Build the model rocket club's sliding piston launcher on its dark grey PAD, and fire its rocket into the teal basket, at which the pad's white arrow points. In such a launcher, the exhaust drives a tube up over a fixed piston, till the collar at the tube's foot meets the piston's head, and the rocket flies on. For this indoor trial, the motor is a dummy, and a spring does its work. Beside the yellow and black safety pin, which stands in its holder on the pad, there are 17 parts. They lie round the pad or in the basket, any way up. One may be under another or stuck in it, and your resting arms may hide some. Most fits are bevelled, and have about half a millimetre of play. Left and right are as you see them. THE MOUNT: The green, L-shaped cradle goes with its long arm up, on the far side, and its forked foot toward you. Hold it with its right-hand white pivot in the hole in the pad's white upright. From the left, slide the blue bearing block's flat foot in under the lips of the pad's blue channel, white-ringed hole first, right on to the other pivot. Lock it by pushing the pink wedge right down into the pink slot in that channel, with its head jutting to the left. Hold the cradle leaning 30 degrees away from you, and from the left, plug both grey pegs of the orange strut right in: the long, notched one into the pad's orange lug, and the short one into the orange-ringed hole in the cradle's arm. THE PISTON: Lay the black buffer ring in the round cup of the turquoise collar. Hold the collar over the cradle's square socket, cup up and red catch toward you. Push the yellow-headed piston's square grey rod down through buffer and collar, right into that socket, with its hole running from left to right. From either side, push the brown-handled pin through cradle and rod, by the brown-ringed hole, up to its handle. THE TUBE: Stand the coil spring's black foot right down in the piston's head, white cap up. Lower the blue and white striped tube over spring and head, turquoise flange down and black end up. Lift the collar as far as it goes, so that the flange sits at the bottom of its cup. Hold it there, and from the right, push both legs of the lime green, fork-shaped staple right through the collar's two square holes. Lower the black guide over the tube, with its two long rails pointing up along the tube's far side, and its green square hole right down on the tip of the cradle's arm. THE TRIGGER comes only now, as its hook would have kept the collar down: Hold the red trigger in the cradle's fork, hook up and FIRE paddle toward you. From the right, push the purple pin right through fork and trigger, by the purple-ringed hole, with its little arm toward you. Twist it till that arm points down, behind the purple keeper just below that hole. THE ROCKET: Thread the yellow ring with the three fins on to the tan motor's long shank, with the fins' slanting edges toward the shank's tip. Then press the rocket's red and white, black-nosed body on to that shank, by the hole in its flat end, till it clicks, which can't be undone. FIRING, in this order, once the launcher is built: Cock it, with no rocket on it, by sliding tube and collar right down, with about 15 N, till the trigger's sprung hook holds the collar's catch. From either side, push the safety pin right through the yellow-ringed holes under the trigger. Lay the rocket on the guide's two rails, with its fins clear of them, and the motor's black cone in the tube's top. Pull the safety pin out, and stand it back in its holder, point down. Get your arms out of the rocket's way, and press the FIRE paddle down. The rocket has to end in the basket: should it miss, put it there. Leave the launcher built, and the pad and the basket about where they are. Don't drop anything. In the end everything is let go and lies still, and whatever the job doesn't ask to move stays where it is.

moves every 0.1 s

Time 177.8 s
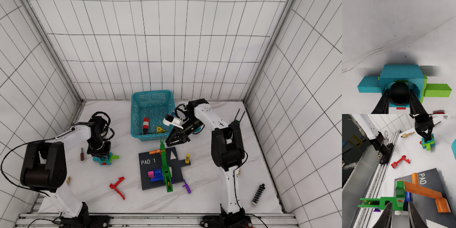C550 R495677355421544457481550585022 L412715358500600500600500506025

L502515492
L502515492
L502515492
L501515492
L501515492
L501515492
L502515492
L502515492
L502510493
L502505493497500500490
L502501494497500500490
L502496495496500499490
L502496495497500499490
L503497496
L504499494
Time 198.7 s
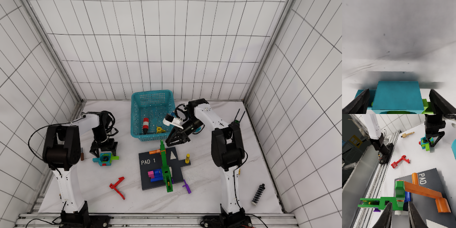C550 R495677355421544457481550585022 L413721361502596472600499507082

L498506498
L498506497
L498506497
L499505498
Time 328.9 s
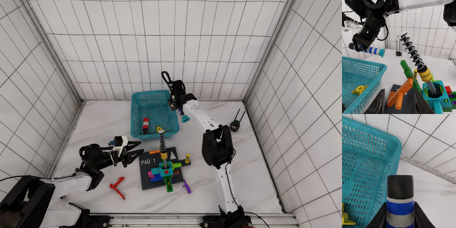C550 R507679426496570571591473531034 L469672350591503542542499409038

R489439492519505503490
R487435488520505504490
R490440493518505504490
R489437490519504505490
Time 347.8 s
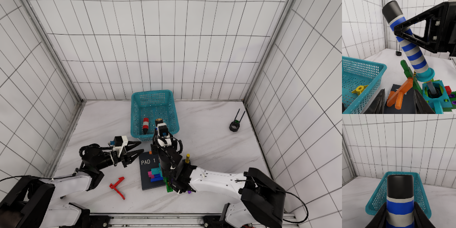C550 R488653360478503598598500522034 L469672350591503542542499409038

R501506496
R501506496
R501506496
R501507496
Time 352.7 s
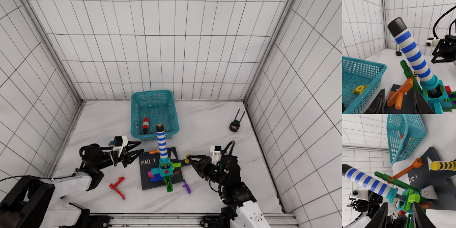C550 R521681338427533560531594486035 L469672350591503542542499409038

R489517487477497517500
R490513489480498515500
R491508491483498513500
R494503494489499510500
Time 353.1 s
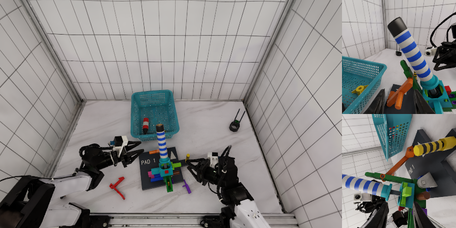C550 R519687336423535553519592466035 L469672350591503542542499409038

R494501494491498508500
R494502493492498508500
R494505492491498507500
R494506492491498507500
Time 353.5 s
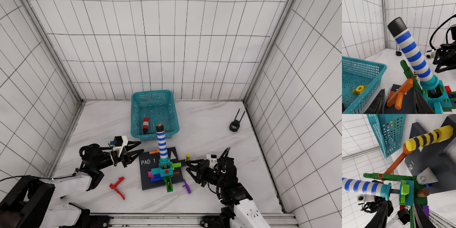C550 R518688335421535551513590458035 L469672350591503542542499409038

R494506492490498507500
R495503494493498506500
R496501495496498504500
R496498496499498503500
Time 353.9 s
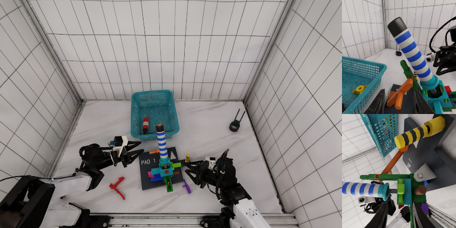C550 R517690334420535549509587452035 L469672350591503542542499409038

R497498496500497502500
R498499496500498502500
R498499497
R499499498
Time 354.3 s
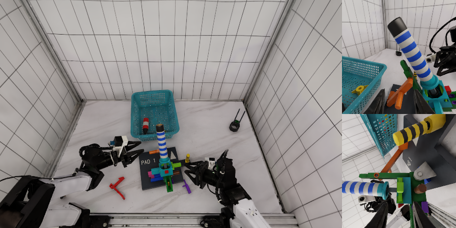C550 R516690333419534547509587452035 L469672350591503542542499409038

R499498499
R500498499
hold
hold
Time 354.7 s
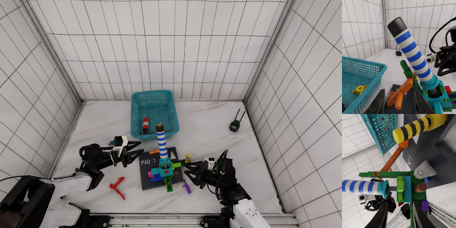C550 R516690333418534546508587452035 L469672350591503542542499409038

hold
hold
R493503505499500501500
R487505508
R484505511500501502500
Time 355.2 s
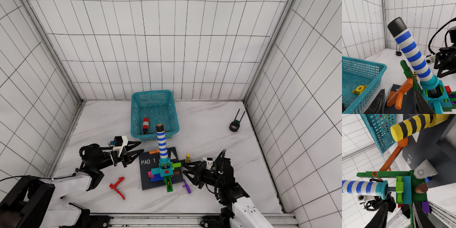C550 R514691333417534544509586450035 L469672350591503542542499409038

R490502511501502502500
R493497513504504502500
R493494513505504502500
R492496512504503501500
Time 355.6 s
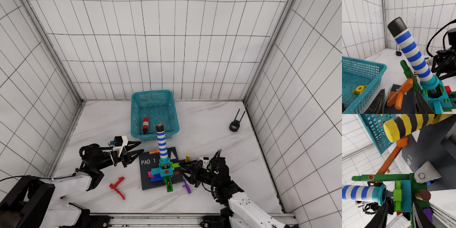C550 R510693335416533544508586450035 L469672350591503542542499409038

R493498511503503501500
R495499510502503500500
R494497509503503501500
R494497509503503500500
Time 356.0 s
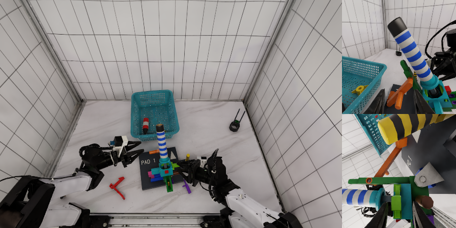C550 R508694336416533544508586450035 L469672350591503542542499409038

R495498508502503500500
R497497507502503500500
R499496507502502500500
R499497506
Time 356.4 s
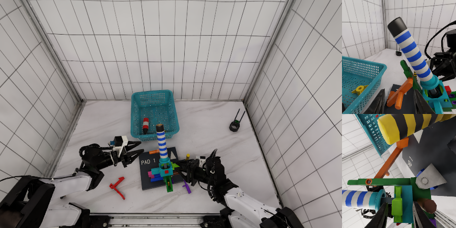C550 R507694337417533545507587450035 L469672350591503542542499409038

R500498505
R500497505
R500496505
R500496504
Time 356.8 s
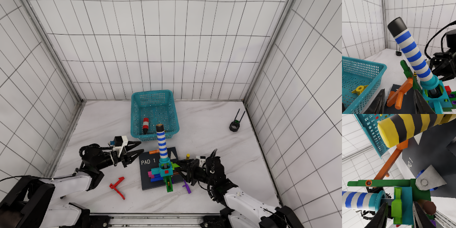C550 R507694337417533545507587450035 L469672350591503542542499409038

R499496503
R499496502
R499498501
hold
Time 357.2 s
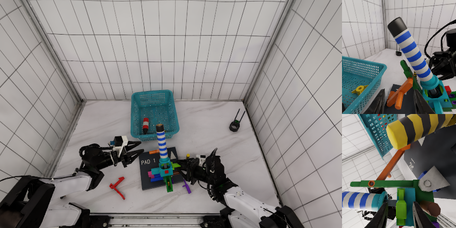C550 R507693338418532546507587451035 L469672350591503542542499409038

hold
hold
R500500500500500500465
R500500500500500500465
R500500500500500500486
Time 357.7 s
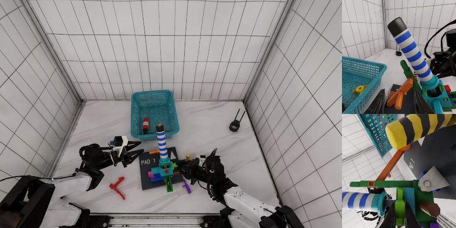C550 R507694338418533546507587451011 L469672350591503542542499409038

R500500500500500500489
R500500500500500500490
R500500500500500500490
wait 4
R501500501
R502500502500501500490
R509500503
R516500505
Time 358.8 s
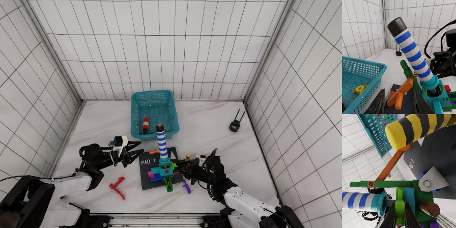C550 R508694339418533546507587451011 L469672350591503542542499409038

R521501505
R522500504501500499490
R523500504
R523500504
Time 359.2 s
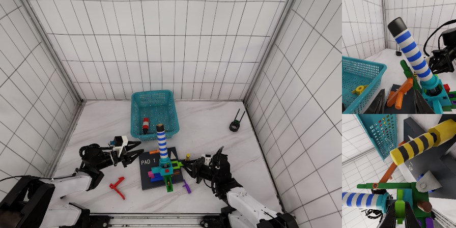C550 R514694340418532546506587450011 L469672350591503542542499409038

R516500503
R514499502
R513499502
R514499503
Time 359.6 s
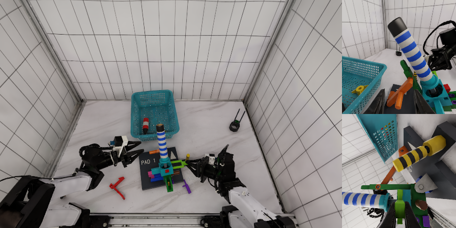C550 R519694341418532547506587451011 L469672350591503542542499409038

R511499502
R509499500
R509500499
R509500498
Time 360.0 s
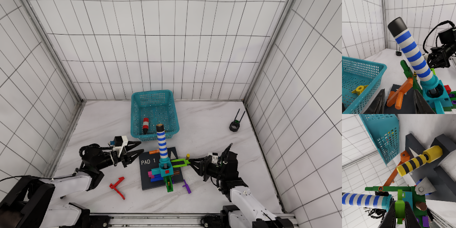C550 R522693342419532549506587452011 L469672350591503542542499409038

R509501496499497500490
R505501495499496500490
R502501494499496500490
R499502493498496501490
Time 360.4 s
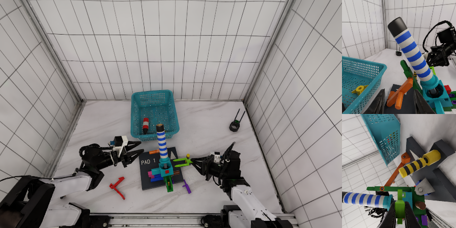C550 R524693343419532549507588453011 L469672350591503542542499409038

R499502494498497501490
R499502495498498501490
R500502496
R500501497
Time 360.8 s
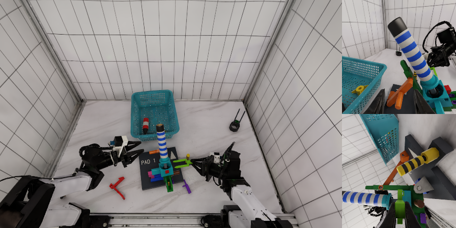C550 R524693342418533547507588452011 L469672350591503542542499409038

R500501498
hold
hold
hold
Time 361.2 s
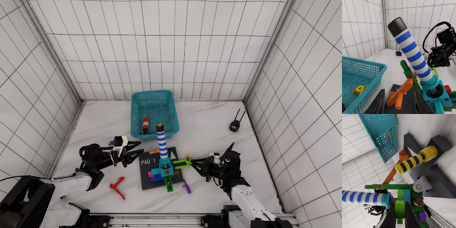C550 R524694341417532546507587451011 L469672350591503542542499409038

hold
R504488509500499499490 L502495491495503500500
R508476517 L503491480491507500500
R508472519501498498490 L503489478489508500500
R496478509 L506499473484511501500
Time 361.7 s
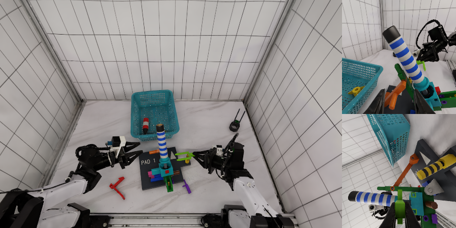C550 R527685348418532548508589455012 L469668345592504538538495408038

R484489499497497499490 L509512472478512502500
R486499495495498499490 L510528472474513504500
R492500498496501499490 L510536474473513505500
R500500501498503499490 L509544477474511506500
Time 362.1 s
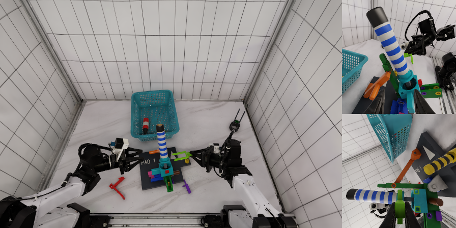C550 R523683347416533544510588453012 L472674339595513527529478407038

R500500501499503500490 L508545479476510506500
L506543481479509505500
L503531485485506503500
L502525485488506503500
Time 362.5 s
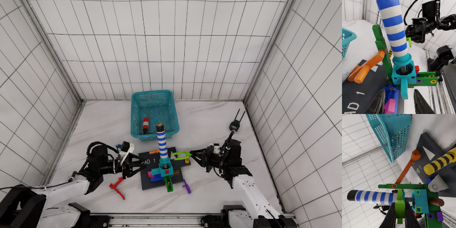C550 R523683347417534544510587452012 L473684336596521519526463411038

L502519485490506502500
L502520486490506502500
L502521486490505502500
R500502499 L501519486491505502500
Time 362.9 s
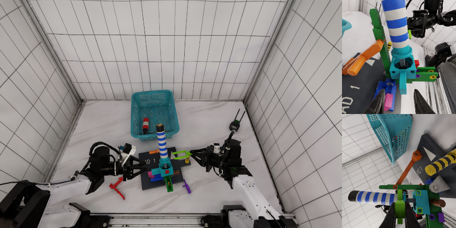C550 R523683348418534546509587452012 L474689333596524515524457413038

R500502499 L501516487492504501500
R500502499 L501514488493504501500
L501515488492504501500
L502513489493504501500
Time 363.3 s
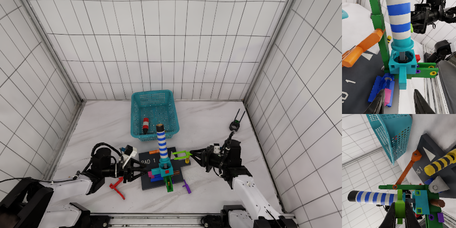C550 R523683348418534546509587452012 L474692332596526512524453415038

L501510490495504501500
L501507491496504500500
L500505492497503500500
L500505492497503500500
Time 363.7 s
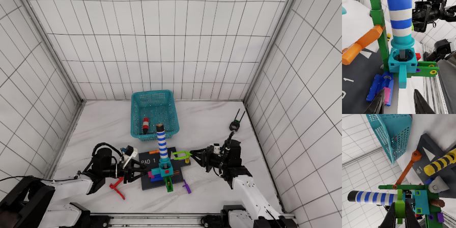C550 R523683348418534546509587452012 L474693331596527511523452415038

L500505492497503500500
L500505492497503500500
L500505493497503500500
L500504495
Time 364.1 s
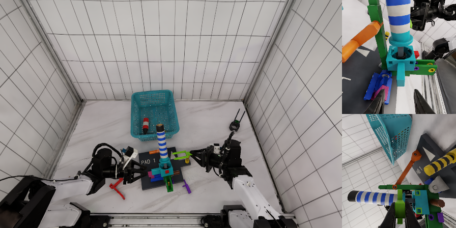C550 R523683348418534546509587452012 L474694330596527509522451416038

L500502497
L500501498
hold
hold
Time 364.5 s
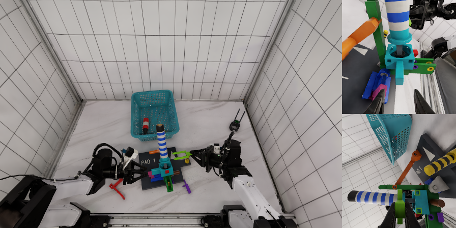C550 R523683348418534546509587452012 L474694329596527508521450416038

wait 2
L509502501501499499500
L516504502501499498500
L519505504502498497500
L513499509503496497500
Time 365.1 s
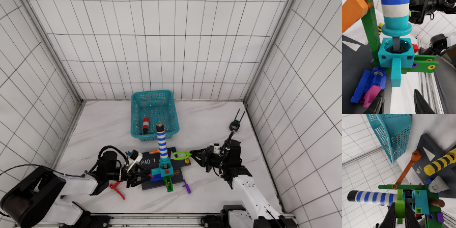C550 R523683348417534545509587452012 L478698327596528503518447417038

L511493513505495496500
L510490513506495496500
L511493512504495497500
L511494512504496498500
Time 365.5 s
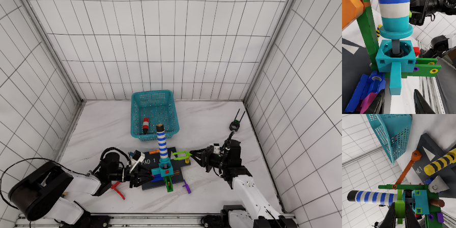C550 R523683347417534545509587452012 L481698327596526504518447417038

L509493513504496498500
L509492514504496498500
L511491514505496497500
L510490514505496497500
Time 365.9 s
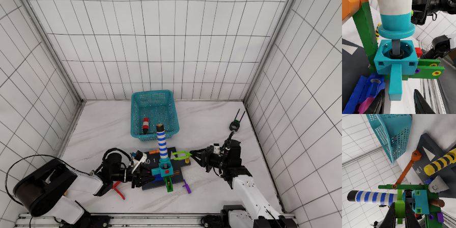C550 R523683347417534545509587452012 L483699327596527504518447417038

L508490513505496497500
L505489514505496497500
L505489513505496497500
L504490513504496498500
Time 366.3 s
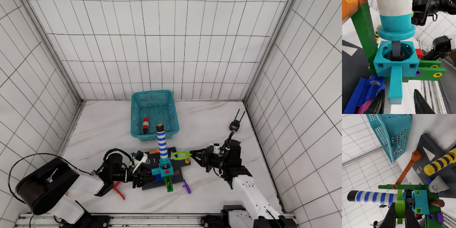C550 R523683347417534545509587452012 L484699328596526506519448417038

L504490512504497498500
L503491510503497498500
L502495506502498499500
L500498503
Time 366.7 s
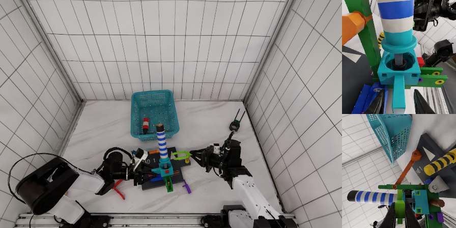C550 R523683347417534545509587452012 L485697330597524509520450416038

hold
hold
hold
L500499500500500500468
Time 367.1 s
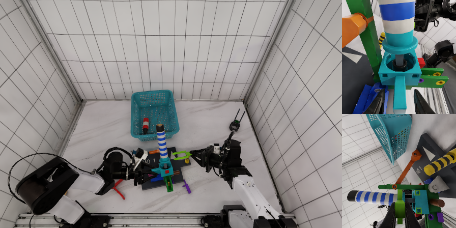C550 R523683347417534545509587452012 L485697331597524509521450416030

L500500500500500500468
L500500500500500500484
L500500500500500500494
L500500500500500500494
L500500500500500500494
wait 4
L500497501500501500490
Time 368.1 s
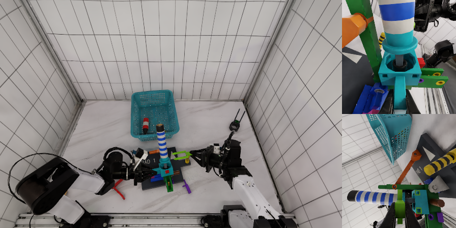C550 R523683347417534545509587452012 L485697331597524509521450416014

L499494503499502500490
L499491505
L499489505499503499490
L499487506500503499490
